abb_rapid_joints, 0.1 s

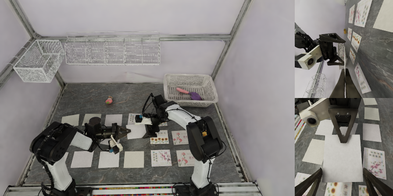R joints 24 108 75 -46 -41 -71, 303 -47 91, -12 67 -73, 99 17 -1, 91. L joints -21 107 31 59 58 104, 291 37 94, 16 -98 -15, -5 15 -99, 2. Camera -109 -56 883, 63 -2 -78, -2 -100 1
T_ROB_R: MoveAbsJ [23.9,107.7,75.2,-45.8,-41.0,-71.1], vmax, fine, tool0;
T_ROB_R: g_MoveTo 90.9;
T_ROB_L: MoveAbsJ [-20.9,107.3,30.5,59.4,57.9,104.2], vmax, fine, tool0;
T_ROB_L: g_MoveTo 1.9;

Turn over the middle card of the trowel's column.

T_ROB_R: MoveAbsJ [23.4,107.5,75.9,-47.2,-41.2,-71.8], vmax, fine, tool0;
T_ROB_R: g_MoveTo 91.8;
T_ROB_L: MoveAbsJ [-20.9,107.3,30.5,59.6,57.9,104.2], vmax, fine, tool0;
T_ROB_L: g_MoveTo 0.0;
